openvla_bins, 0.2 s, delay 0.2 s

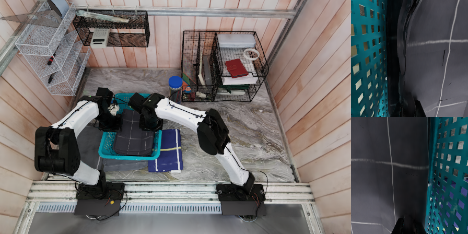R -119 58 938, -15 42 89, 99 9 12, 9. L -271 60 938, 17 45 87, 98 -13 -13, 9. Camera 909, 1 -53 -85

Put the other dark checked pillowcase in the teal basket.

128 129 127 128 128 128 0 127 129 128 127 129 127 0
